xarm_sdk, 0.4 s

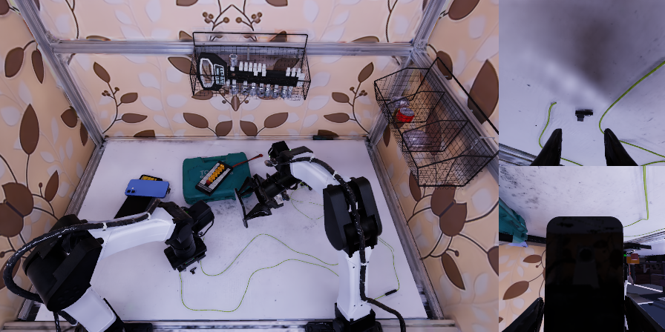R 326 -37 144, -27 79 -56, -94 -34 -3, 71. L 190 123 46, -5 -1 -100, 57 -82 -2, 37. Camera -145 -45 895, 64 -1 -77, -1 -100 1
right.set_servo_cartesian([325.6, -36.6, 143.8, -177.0, 56.0, -67.7])
right.set_gripper_position(652)
left.set_servo_cartesian([189.8, 122.5, 45.9, -178.9, 2.5, 34.9])
left.set_gripper_position(343)

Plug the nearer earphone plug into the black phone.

right.set_servo_cartesian([332.0, -36.4, 175.6, -179.9, 61.2, -74.8])
right.set_gripper_position(461)
left.set_servo_cartesian([193.5, 123.4, 45.7, -179.1, 0.3, 36.1])
left.set_gripper_position(333)
